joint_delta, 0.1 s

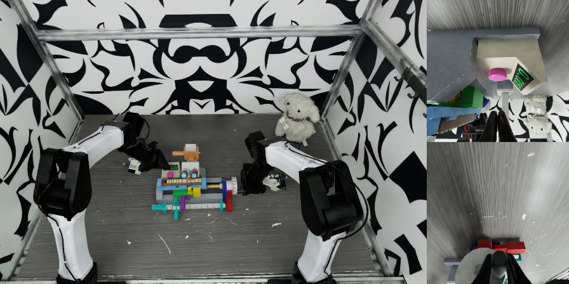R joints 17 103 71 -54 -15 107, 309 -162 68, -2 27 -96, -100 -3 2, 16. L joints -10 118 90 -51 39 -104, 393 118 99, -1 -64 -77, 100 -2 1, 0. Camera -130 -47 861, 64 -1 -77, -1 -100 0

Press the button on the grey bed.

R498490505488495496495
